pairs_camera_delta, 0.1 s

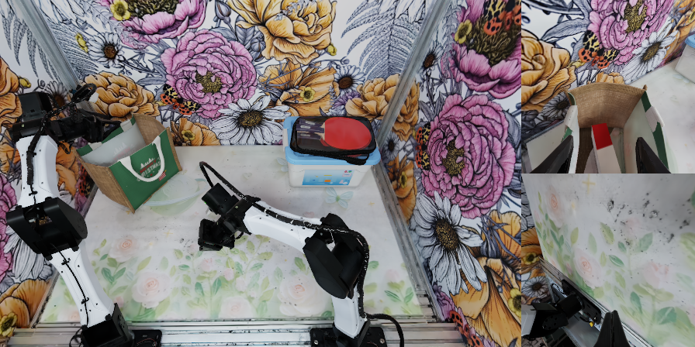R -170 215 824, -62 57 54, 78 35 52, 0. L -467 -161 871, 53 -31 79, 81 44 -38, 55. Camera 879, 0 -65 -76

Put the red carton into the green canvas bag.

R: position x=+0 y=+0 z=+0 | L: position x=-1 y=+1 z=+2 rotation rx=-0.6 ry=-0.1 rz=-0.1 grip=+1
